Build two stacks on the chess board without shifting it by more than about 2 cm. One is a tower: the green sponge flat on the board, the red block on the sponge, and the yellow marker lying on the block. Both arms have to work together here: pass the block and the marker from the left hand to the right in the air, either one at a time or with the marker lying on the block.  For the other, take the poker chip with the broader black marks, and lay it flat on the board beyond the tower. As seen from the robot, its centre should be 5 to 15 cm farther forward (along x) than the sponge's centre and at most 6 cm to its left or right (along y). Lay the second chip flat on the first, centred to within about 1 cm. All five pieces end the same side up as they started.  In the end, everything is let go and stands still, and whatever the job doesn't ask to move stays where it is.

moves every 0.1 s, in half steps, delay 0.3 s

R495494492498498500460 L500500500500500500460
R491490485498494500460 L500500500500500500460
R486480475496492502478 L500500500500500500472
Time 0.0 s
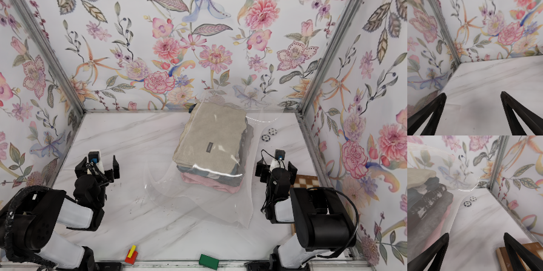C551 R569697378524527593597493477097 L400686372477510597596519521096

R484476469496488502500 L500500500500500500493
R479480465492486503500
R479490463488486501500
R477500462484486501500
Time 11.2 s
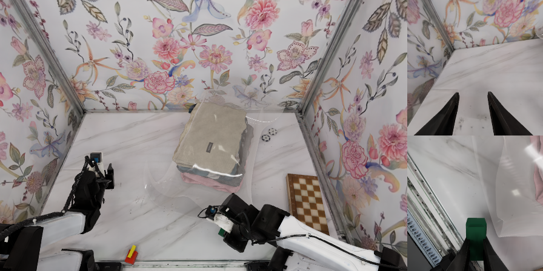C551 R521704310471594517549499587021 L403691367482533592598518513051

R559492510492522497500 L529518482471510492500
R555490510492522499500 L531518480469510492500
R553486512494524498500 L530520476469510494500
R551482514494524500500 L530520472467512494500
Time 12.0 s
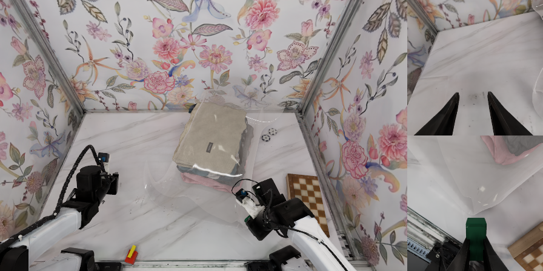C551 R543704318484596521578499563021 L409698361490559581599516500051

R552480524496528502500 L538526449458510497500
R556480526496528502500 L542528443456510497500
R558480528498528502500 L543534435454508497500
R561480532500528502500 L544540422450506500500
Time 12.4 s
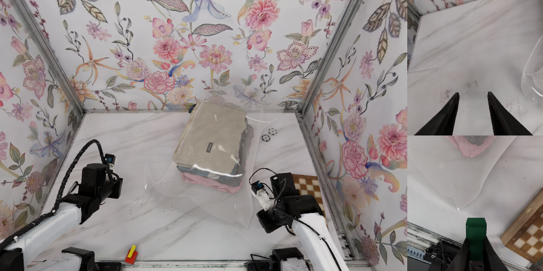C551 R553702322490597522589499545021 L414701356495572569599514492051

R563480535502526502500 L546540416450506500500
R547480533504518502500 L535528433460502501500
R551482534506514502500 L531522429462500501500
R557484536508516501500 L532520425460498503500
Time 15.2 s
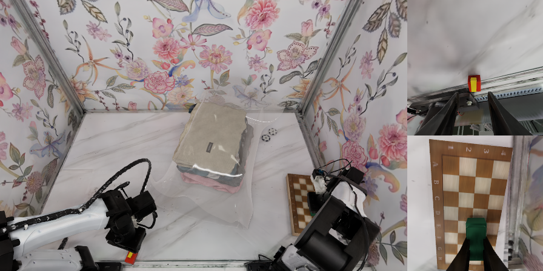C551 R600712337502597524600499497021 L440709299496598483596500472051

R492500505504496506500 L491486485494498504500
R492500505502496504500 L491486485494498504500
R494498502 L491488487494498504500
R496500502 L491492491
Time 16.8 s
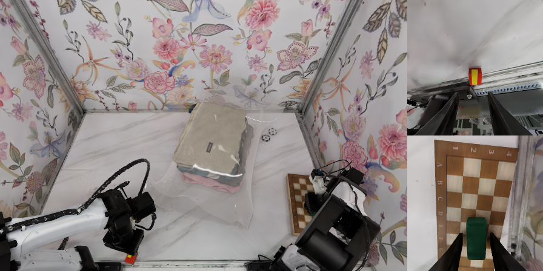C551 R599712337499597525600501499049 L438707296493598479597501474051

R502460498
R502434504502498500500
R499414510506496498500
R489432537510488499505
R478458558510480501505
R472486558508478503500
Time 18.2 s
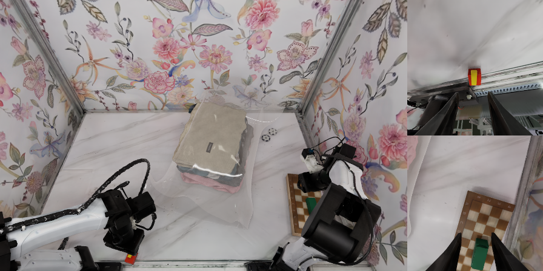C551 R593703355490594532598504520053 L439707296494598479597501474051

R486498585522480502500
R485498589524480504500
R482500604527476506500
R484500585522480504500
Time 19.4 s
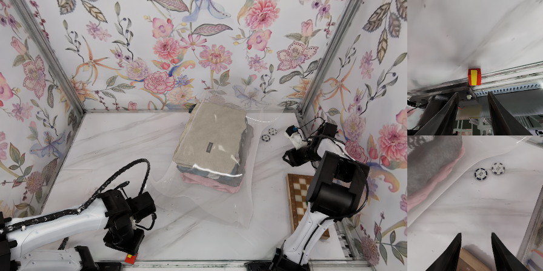C551 R586707391471583547588503548053 L439707296494598479597501474051

R472508578523488510500
R472506576521490510500
R472508582523492510500
R472510574519492511500
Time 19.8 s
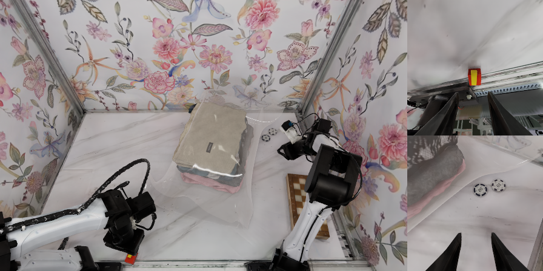C551 R583709402464578552584504554053 L439707296494598479597501474051

R476506554515496509500
R482502550515498507500
R485502543513500507500
R485504541513500507500
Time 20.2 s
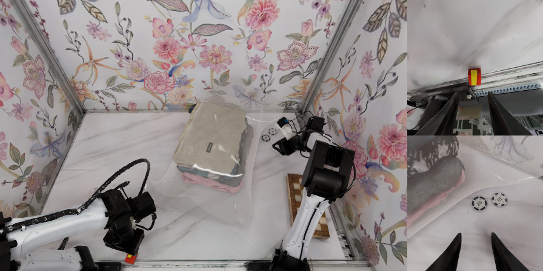C551 R579712411458572555581503558053 L439707296494598479597501474051

R487506537510500505500
R486506533508500505500
R486502533508498505500
R486502533510498505500
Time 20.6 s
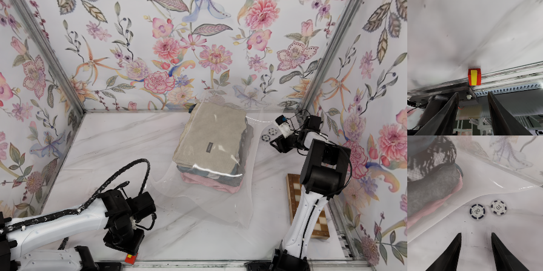C551 R578713416457569558581502558053 L439707296494598479597501474051

R486504531508498505500
R490504525508500503500
R492502521506500504500
R493498517506500504500
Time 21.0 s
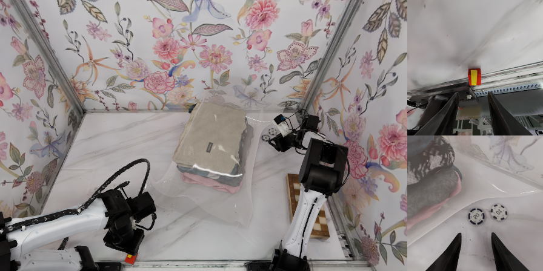C551 R577714418455568559581502559053 L439707296494598479597501474051

R493498515
R493500515
R493500515
R495500512
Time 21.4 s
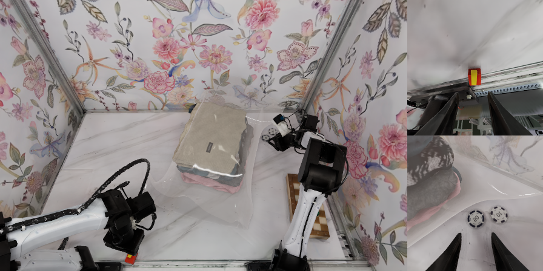C551 R576714419455567559581502559053 L439707296494598479597501474051

R497500508
R498498504
hold
hold
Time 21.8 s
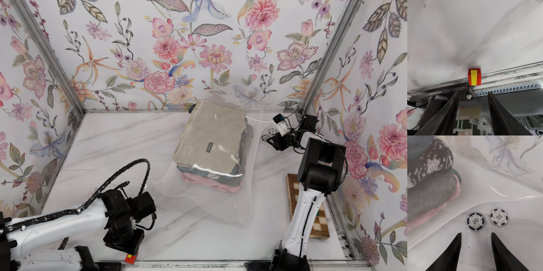C551 R575715421454565560581502559053 L439707296494598479597501474051

hold
hold
R491510511
R481516519
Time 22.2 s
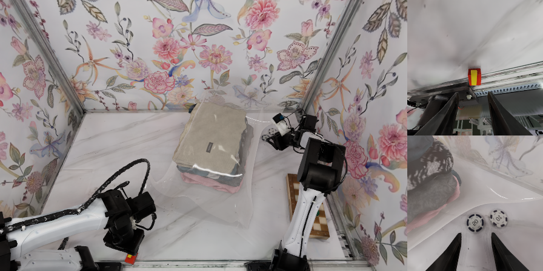C551 R575714421454565561581502559053 L439707296494598479597501474051

R481518517
R483520515
R489518513
R495516516
R497514516
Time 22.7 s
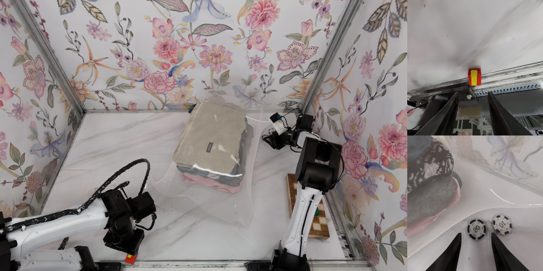C551 R572716424453564560580502560053 L439707296494598479597501474051

R499512512500504496500
R503514510498504496500
R505518508498504494500
R507522508498506494500
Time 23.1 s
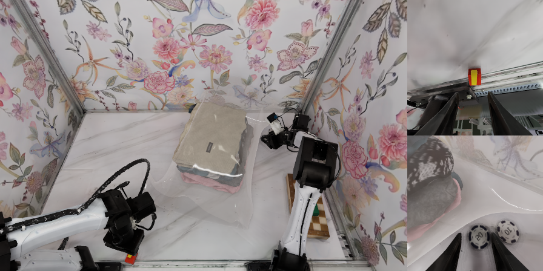C551 R570718426452564560579503561053 L439707296494598479597501474051

R504522504498504494500
R506518502498504496500
R508512501500504496500
R508510501500504496500
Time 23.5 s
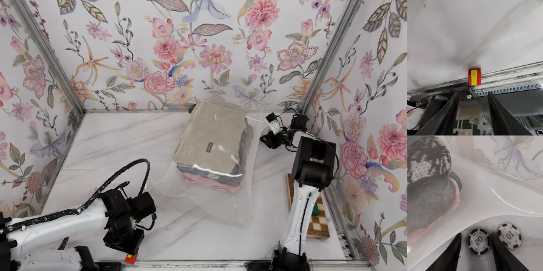C551 R569719427452564560579503561053 L439707296494598479597501474051

R508508499500504496500
R508510497498504496477
R508510495496504496477
R506510496496504496486
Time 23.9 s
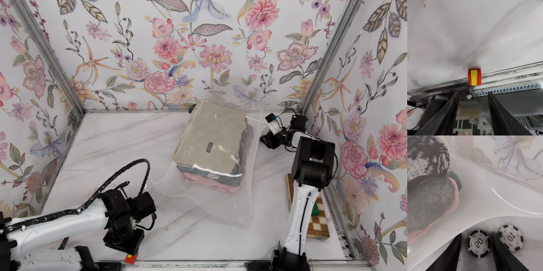C551 R569720427452563561580502561053 L439707296494598479597501474051

R503512492494502498500
R503512492
R501512492
R503512492
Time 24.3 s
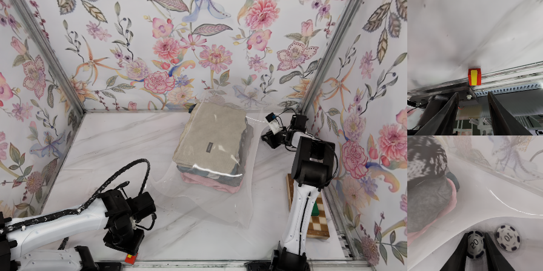C551 R570720428453563562580501560031 L439707296494598479597501474051

R501512492
R501510492
R499510492
R499510492
R499510492
R499508492
R502508494
R500508494
R500508494
R502508494
R500508494
R500498494
R500492494
R501488492
R501486490
R503486486498500500522
R503486484500500500522
R499488486500500500512
R498484494
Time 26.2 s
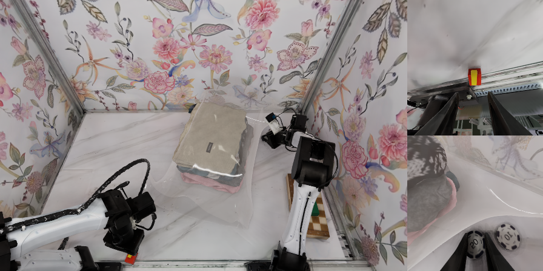C551 R570720428454564561580501559035 L439707296494598479597501474051

R496492496
R498496498
R496502498
R496508498
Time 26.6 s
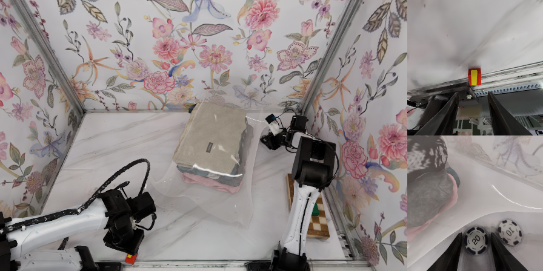C551 R570721426455566560581501559052 L439707296494598479597501474051

R496508498
R498508498
R498508496
R498508496
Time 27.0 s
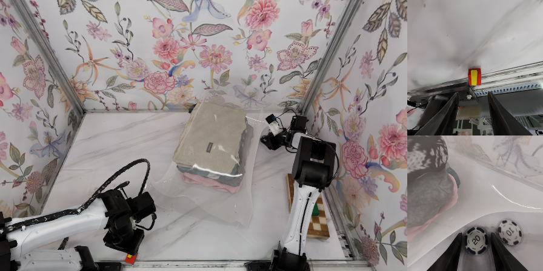C551 R570721426455565561581501559052 L439707296494598479597501474051

R496508496
R498508496
R498508496
R498508496
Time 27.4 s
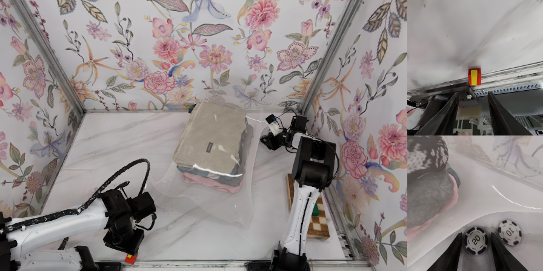C551 R570721426454565561581501559052 L439707296494598479597501474051

R498508496
R498508496500498502478
R498508496500498502478
R498508496500500502488
R498508498500500502492
R498508498500500502492
R498508498500500502492
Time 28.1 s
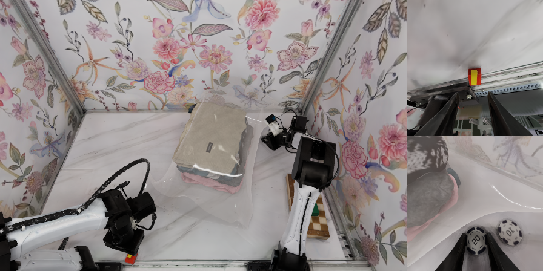C551 R570721426454565561581501559039 L439707296494598479597501474051

R498508496
R498508496
R498508496
R498508496
R498508496
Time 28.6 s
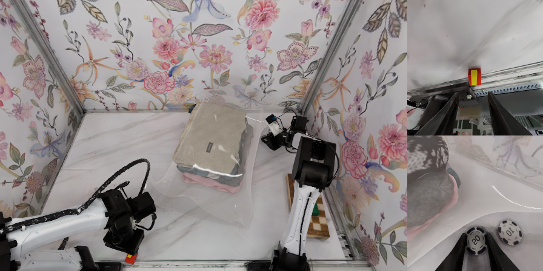C551 R570721426454564561580501559039 L439707296494598479597501474051

R500508496
R500508496
R500508496
R507484483
R516460471
R524436442
R532416421
R534412415506500500490
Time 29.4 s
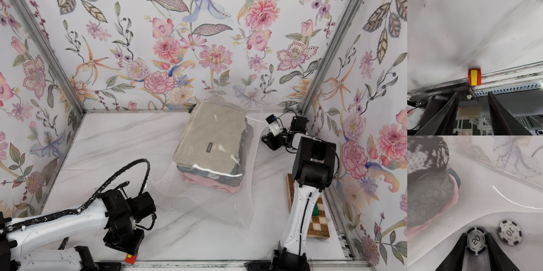C551 R570721425454565561581501559038 L439707296494598479597501474051

R529412428516500499490
R516414469524496496490
R521412480530500494490
R531410482532506494490
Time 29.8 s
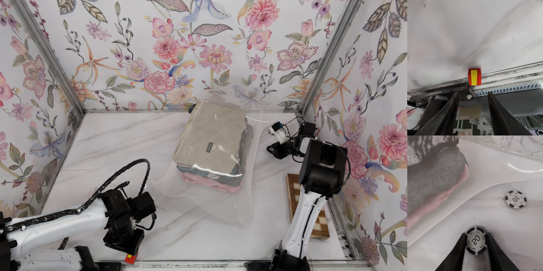C551 R574720408455571554583510555038 L439707296494598479597501474051

R531412484532508494490
R545406487533514491490
R555404490535518489490
R555408484533518489490
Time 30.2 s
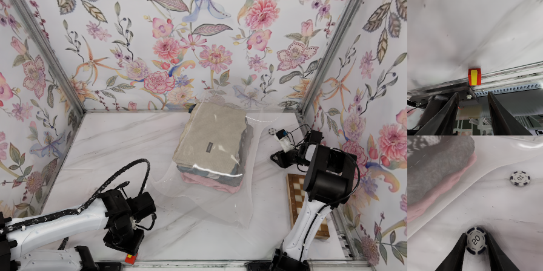C551 R576718396457573552584513552038 L439707296494598479597501474051

R561410479531522492490
R563412479531526490490
R560416475529528490490
R558422472531530490490
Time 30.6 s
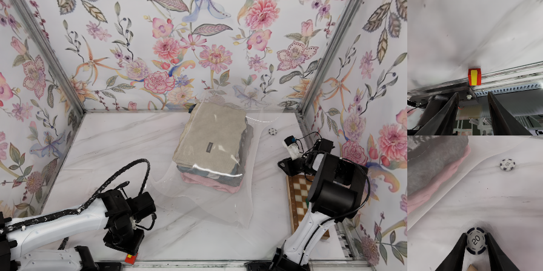C551 R582715386464574556589511543038 L439707296494598479597501474051

R558426472531532490490
R553430482531528488490
R549436484531530488490
R545442487533530487490
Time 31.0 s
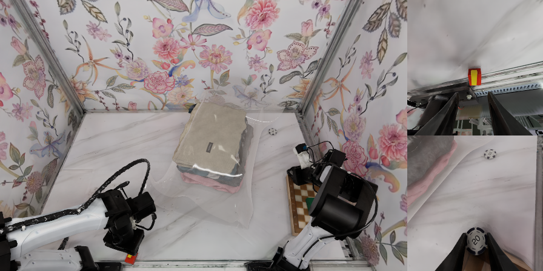C551 R589713374474575561595510528038 L439707296494598479597501474051

R541442491533528487490
R542452499531524488490
R539458507529518486490
R535464511527514486490
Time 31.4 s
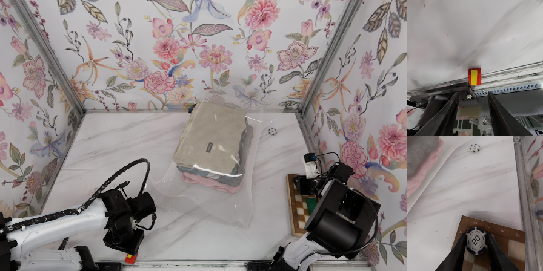C551 R593712365486574566599508513038 L439707296494598479597501474051

R531468510523514488490
R529470508519512491490
R525476510517510491490
R523482510515506491490
